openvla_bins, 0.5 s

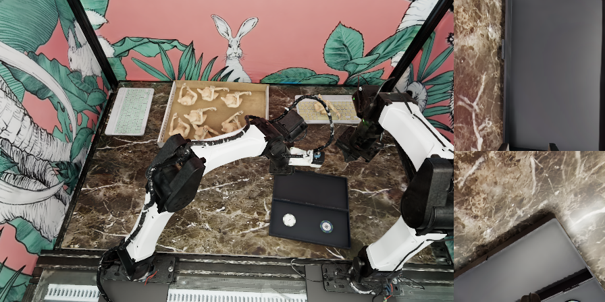R 364 23 813, 1 53 85, 69 61 -38, 0. L 195 53 840, 46 41 79, -16 91 -38, 27. Camera 831, -1 -54 -84

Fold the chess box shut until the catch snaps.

128 128 128 128 128 128 0 122 113 139 115 131 124 73
